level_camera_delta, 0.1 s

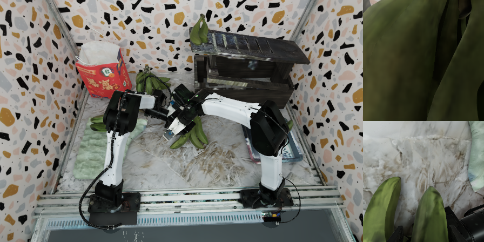R -31 744 459, -45 89 1, -72 -37 59, 48. L 19 801 530, 93 26 -27, -25 -12 -96, 61. Camera 851, 0 83 56, 100 0 0

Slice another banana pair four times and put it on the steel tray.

R499500507501501503496 L500500500500500500493
